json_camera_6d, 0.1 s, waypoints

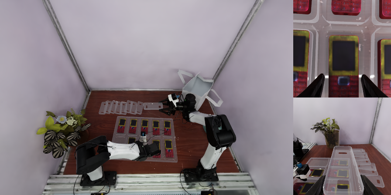R 93 59 832, -100 0 -2, -1 -75 66, 54. L -23 347 853, 0 22 98, 100 2 -1, 62. Camera 903, 3 -65 -76
{"right": {"position": [0.093, 0.059, 0.832], "rotation": [0.014, -0.665, -0.747, -0.008, -0.747, 0.665], "gripper": 0.054}, "left": {"position": [-0.023, 0.347, 0.853], "rotation": [0.020, -0.976, 0.215, 1.000, 0.018, -0.008], "gripper": 0.062}}

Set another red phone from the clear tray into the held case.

{"right": {"position": [0.093, 0.058, 0.832], "rotation": [0.017, -0.655, -0.756, -0.004, -0.756, 0.655], "gripper": 0.013}, "left": {"position": [-0.024, 0.356, 0.864], "rotation": [0.042, -0.972, 0.233, 0.998, 0.050, 0.029], "gripper": 0.062}}
